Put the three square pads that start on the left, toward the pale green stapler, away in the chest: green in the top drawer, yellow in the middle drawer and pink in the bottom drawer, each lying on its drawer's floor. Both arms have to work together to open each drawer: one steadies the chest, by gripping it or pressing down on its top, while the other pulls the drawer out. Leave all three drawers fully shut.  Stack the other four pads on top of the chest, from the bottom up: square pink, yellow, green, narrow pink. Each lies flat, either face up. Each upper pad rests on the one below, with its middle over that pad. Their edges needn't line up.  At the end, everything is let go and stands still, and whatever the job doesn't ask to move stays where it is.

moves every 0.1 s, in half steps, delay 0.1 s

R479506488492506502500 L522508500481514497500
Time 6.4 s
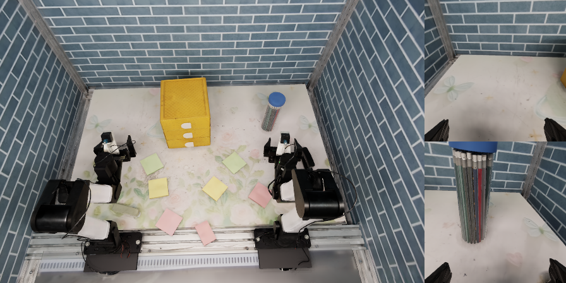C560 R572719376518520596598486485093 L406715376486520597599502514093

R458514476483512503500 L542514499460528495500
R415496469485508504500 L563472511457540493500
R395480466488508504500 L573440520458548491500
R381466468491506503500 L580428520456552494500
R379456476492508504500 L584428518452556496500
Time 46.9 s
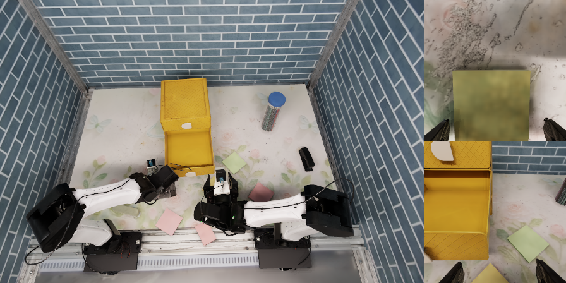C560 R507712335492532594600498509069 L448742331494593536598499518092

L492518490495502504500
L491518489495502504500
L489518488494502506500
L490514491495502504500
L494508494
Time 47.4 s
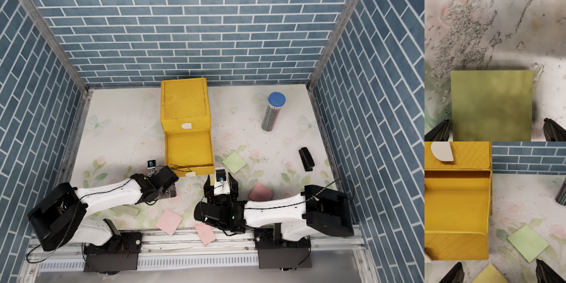C560 R507712335492532594600498509069 L447743331494593535598500518092

L498504496
hold
hold
L499502497498500499460
L501500498498500499460
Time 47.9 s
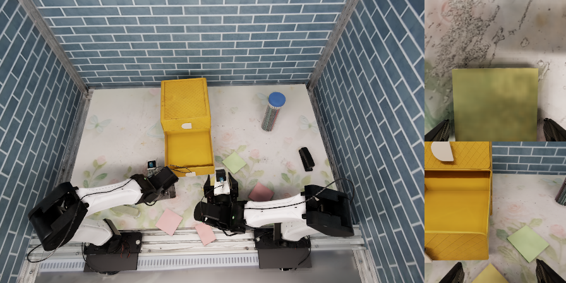C560 R507712335492532594600498509069 L447744330493594535599501517084

L501500498498500499460
L500500500498500499460
L500500500500500500460
L501500498500500500460
L493478493495500504490
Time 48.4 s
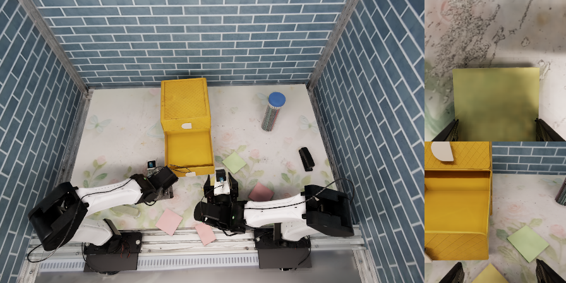C560 R507712335492532594600498509069 L447744330494594534599500517074

L484458484493500507490
L480436479492504509490
L480420484493506507490
L460412470494516506490
L432410454491524506490
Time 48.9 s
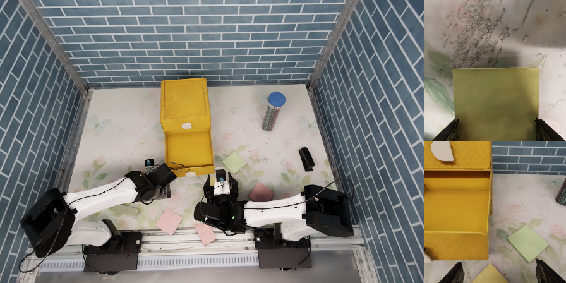C560 R507712335492532594600498509069 L445736328492595531599503515074

L426398438492538504490
L432388432494552506490
L468390444498562506490
L492394458501568506490
L514410476504570505490
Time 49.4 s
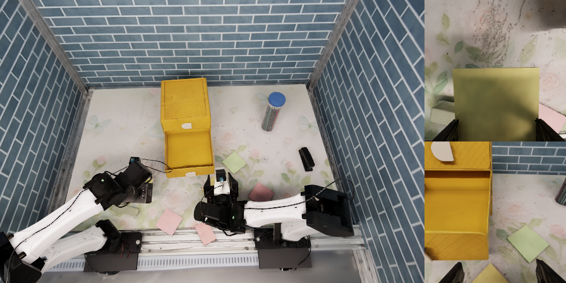C560 R507712335492532594600498509069 L435715320503594533600500492074

L529416489505572503490
L546424507507572500490
L559426520508574498490
L571438541511574498490
L578444553512572496490
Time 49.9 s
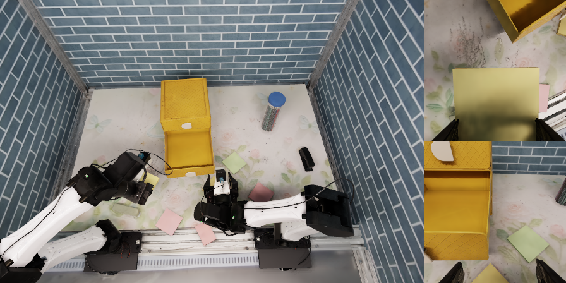C560 R507712335492532594600498509069 L442701320516594531588501452074

L584452569513572495490
L592454579513572492490
R475506495502500501500 L597460589514572490490
R451510491501502503500 L602462593514572490490
R408518486 L602472595513572492490
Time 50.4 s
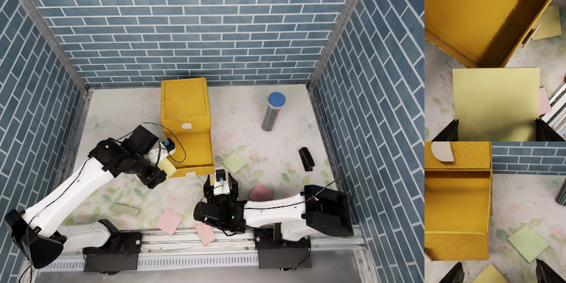C560 R506712335492531595600498509069 L455697334524595521562502421074

R378524480501500503500 L601478597513572492490
R384528489 L595488595510572492490
R402530499 L592496593510570492490
R446520505 L583506585509562494490
R473512504 L572516573505552496490
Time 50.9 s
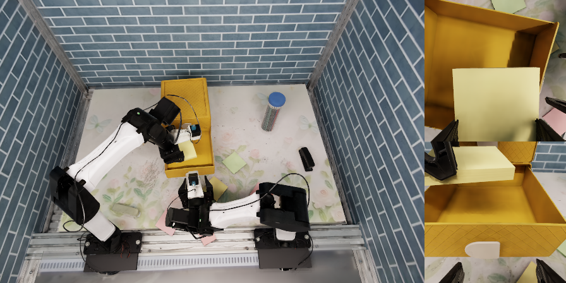C560 R484716334491532594599498510069 L473699354531594512526503403074

R493508503 L547506541504536498490
R496508502 L527494518503522495490
R496508502 L511484498502512494490
R497508501 L509478497503506492490
R497508501 L510478500503504492490
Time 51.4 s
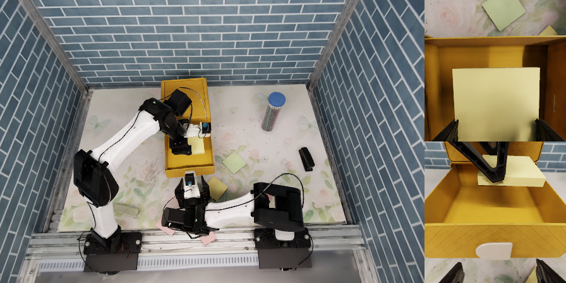C560 R482716334491531595599498510069 L479703361531595507509504400074

R497508501 L510478500503502492490
L509478501503502492490
L507482500502502494490
L503488499
L500492500
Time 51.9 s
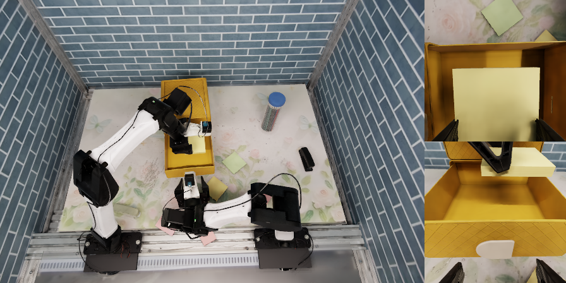C560 R482718334491531595600499509069 L480701362534594507507504400074

L498496499
L498496499
L500496500
L500496500
L500496500
L500496500
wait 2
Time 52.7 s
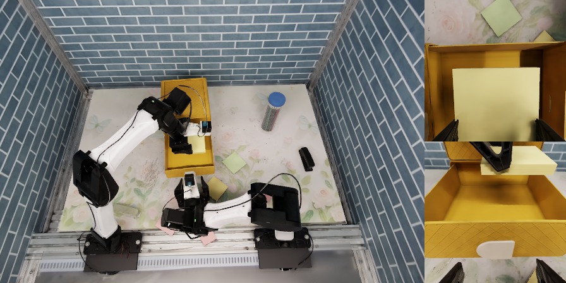C560 R482717334491531595600499509069 L480701361534594506507504400074

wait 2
L507518504
L513536506502498501490
L513564506
L509584504
L507576504
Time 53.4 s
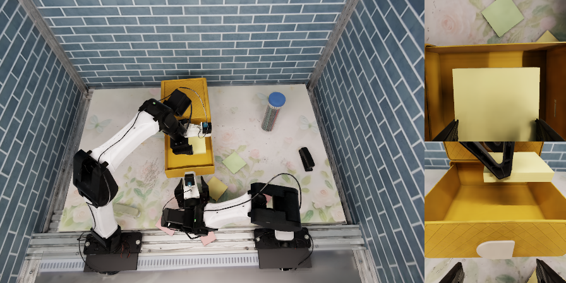C560 R482717334491531595600499509069 L481705361534594506507504400074

L510560509
L511550512506498499490
L509550508
L507546504
L505540503
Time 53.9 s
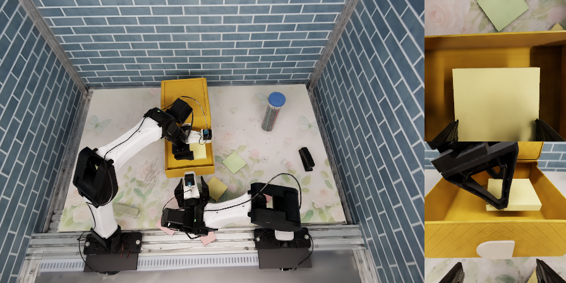C560 R482717334491531595600499509069 L481715362534594506507504400074

L505538503
L503538502
L503542499
L501544498
L501544498
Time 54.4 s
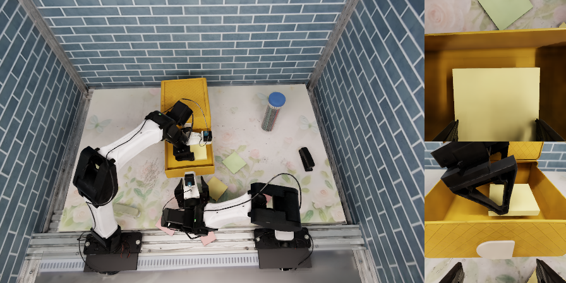C560 R482717334491531595600499509069 L481718362535593508507506400074

L501538498
L501534498
L501532498
L499530497497498505490
L499532494497498505490
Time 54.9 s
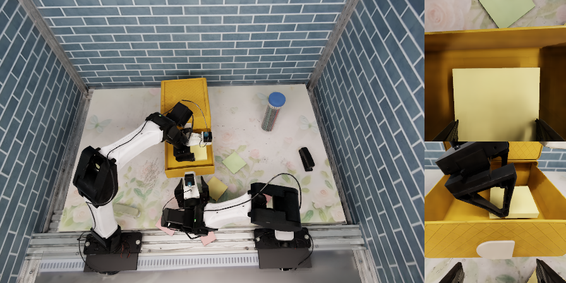C560 R482717334491531595600499509069 L482719363536593508507506400074

L499530494497498505490
L499524497
L499514502
L499508502
hold
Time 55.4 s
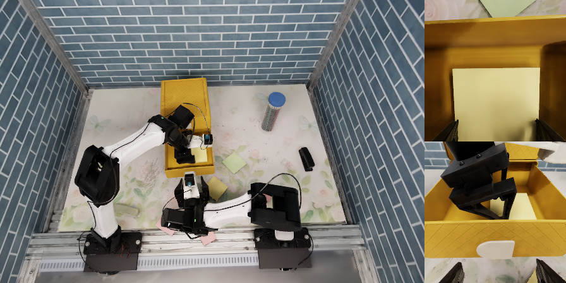C560 R482717334491531595600499509069 L482723362534594508508505400074

hold
hold
hold
L498502499500500500514
L498500499500500500510
L500500500500500500509
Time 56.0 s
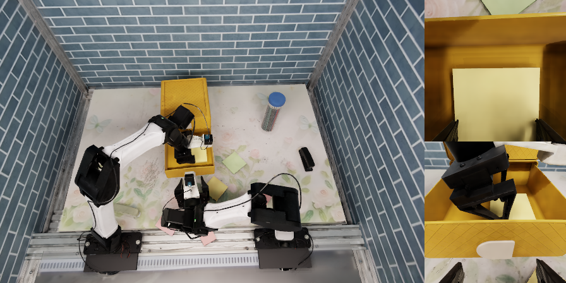C560 R482717334491531595600499509069 L481723362534594508508505400079

hold
L492474490495500504500
L486450481490500508500
L488412482491500506500
L490388486492498504500
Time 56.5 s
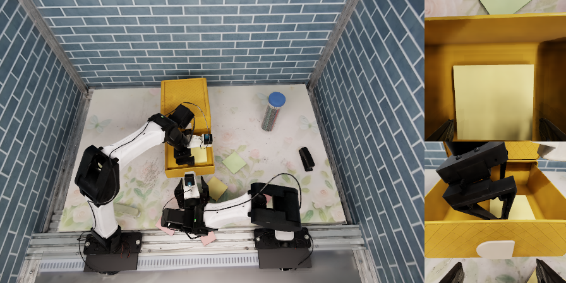C560 R482718334492531595600499509069 L481720361533594506508504400084

L490384491496496499500
L488388492498492496500
L457412488497482491500
L432424486500474483500
R486494524500494500500 L390444481500464478500
